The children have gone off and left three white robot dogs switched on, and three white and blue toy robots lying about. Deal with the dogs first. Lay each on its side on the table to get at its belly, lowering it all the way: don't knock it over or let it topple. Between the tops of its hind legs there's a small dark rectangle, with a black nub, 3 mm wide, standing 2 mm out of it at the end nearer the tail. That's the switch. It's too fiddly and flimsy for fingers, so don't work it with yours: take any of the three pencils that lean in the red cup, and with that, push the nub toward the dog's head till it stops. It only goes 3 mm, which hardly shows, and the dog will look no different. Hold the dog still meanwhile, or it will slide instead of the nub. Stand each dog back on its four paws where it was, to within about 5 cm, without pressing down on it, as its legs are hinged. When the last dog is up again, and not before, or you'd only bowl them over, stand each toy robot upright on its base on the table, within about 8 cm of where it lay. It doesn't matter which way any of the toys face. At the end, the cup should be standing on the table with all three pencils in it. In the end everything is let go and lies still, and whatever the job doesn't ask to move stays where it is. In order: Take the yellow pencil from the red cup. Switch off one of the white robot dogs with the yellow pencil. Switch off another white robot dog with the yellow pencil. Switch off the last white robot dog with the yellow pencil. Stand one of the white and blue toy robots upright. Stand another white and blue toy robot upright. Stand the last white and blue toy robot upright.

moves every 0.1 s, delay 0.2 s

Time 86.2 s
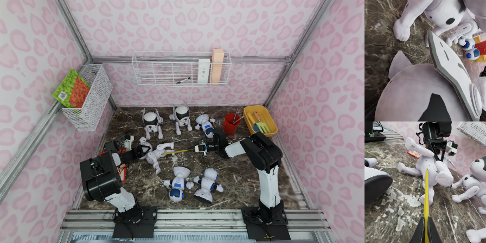C552 R507704354402520495486455588006 L443710359560553561570429492093

R480491492504498501495 L512500495499502497490
R478490490504498501495 L514500494499503497490
R477489489504497502495 L516500492499503497490
R478489488504497502495 L517500492500504497490
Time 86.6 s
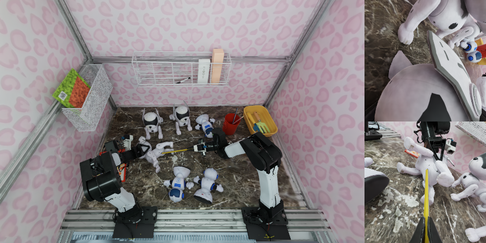C552 R506704355402521497488456589006 L442710360558553562570429494093

R479489487504496502495 L517501491500504497490
R479490487504496502495 L518501491500505497490
R479490487505495502495 L518501491500506497490
R480490486505495502495 L518501491500506497490
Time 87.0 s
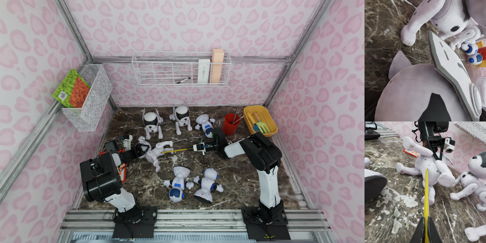C552 R506704356402521498489456589006 L441710361557553563571429496093

R480490486505495502495 L519501491500506497490
R480490487505495502495 L519500490500507497490
R480490487505495502495 L519501490500507497490
R480490487505495502495 L519501490500507497490
R480490486505495502495 L519501490500507497490
R476489485505495502495 L520500490500507497490
R472488484505495502495 L522500490500507497490
R469488483505495502495 L523501490500507497490
R465487481505494502495 L524501490500507497490
R463487480505494503495 L526500489500508497490
